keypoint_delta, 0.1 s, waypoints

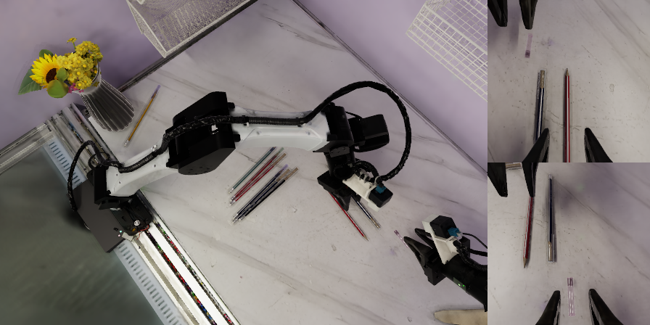R 385 719 46, -38 69 61, 85 -1 53, 28. L 247 717 128, 34 72 -60, -83 -7 -55, 30. Camera 779, 0 96 30, 100 0 0

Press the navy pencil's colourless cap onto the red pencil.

R506529494493502490499505496 L495517494507501502513497509
